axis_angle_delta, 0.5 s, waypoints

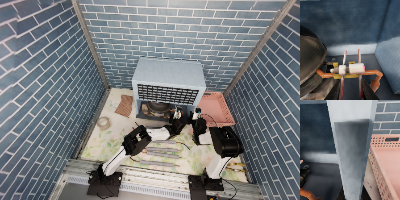R 448 -282 118, 99 -1 -17, -1 -100 -1, 18. L 430 -154 123, 95 -15 -27, -16 -99 -1, 31. Camera -92 29 906, 64 3 -77, 4 -100 0

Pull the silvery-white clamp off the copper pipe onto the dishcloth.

right position: -0.2 -0.9 -0.9; rotation: -0.14 0.97 -0.19 2.1; gripper: 0.5
left position: -2.0 0.1 0.1; rotation: 0.30 0.29 -0.91 1.4; gripper: 1.9
